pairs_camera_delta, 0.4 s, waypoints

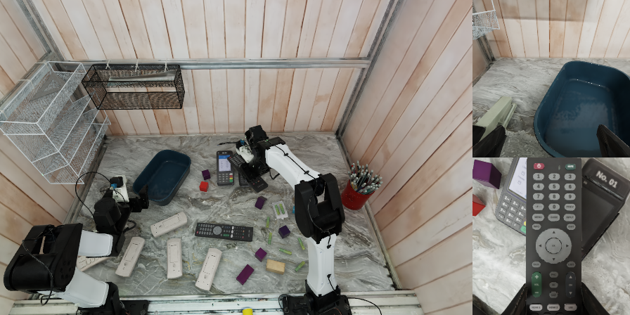R 53 64 971, -22 38 90, 83 -42 38, 50. L -378 111 931, 1 -61 79, 100 -2 -3, 93. Camera 891, -1 -64 -77

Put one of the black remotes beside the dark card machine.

R: position x=+67 y=-56 z=+40 rotation rx=+2.8 ry=+19.6 rz=+22.3 grip=-12 | L: position x=+0 y=+0 z=+0
